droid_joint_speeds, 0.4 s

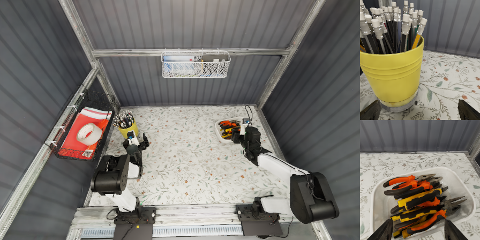R joints 7 78 36 14 12 4, 400 -282 149, 88 -8 -48, -8 -100 2, 61. L joints 1 98 19 70 -12 -5, 398 342 117, 96 21 -16, 23 -97 6, 89. Camera -89 76 884, 62 -1 -78, -2 -100 -1

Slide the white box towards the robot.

[0.18, 0.52, 0.99, -1.17, 0.00, 0.03, 0.51, 0.00, 0.00, 0.00, 0.00, 0.00, 0.00, 0.00]
